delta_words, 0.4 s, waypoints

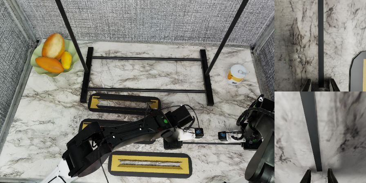R 443 877 266, 21 98 -3, 10 0 100, 24. L 166 879 272, 41 91 -1, -2 0 -100, 25. Camera 893, 0 87 50, 100 0 0

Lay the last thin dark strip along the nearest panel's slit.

R down 2 tipaway 0 close 5 L left 3 down 3 near 1 tipleft 1 close 5
